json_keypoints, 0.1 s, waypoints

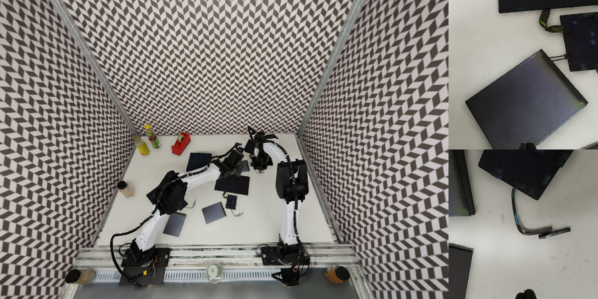R 406 -244 67, 0 -1 -100, 11 -99 1, 0. L 434 -119 65, 59 -33 -74, -50 -86 -2, 0. Camera -112 -53 880, 64 1 -77, -1 -100 -2
{"right": {"points": [406.0, -243.1, 187.0, 404.5, -233.9, 67.0, 406.6, -253.8, 67.1]}, "left": {"points": [362.6, -79.9, 153.5, 428.7, -127.7, 64.9, 438.8, -110.4, 65.3]}}

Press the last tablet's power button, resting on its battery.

{"right": {"points": [413.1, -249.6, 184.8, 411.4, -240.4, 64.7, 413.5, -260.3, 64.8]}, "left": {"points": [375.5, -84.5, 156.2, 443.8, -133.6, 70.1, 453.7, -116.2, 70.4]}}
